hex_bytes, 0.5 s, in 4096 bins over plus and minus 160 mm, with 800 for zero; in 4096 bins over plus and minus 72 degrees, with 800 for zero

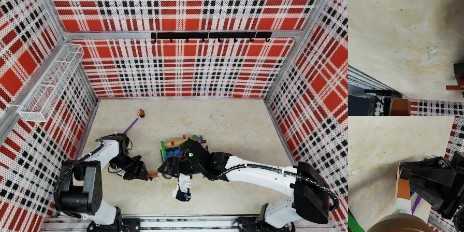R -28 718 296, -76 65 9, -65 -75 -8, 69. L -126 801 309, 63 75 -20, 20 9 98, 13. Camera 886, 0 77 64, 100 0 0

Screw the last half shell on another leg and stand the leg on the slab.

7F98017F980080080038F800800800800800800FFF
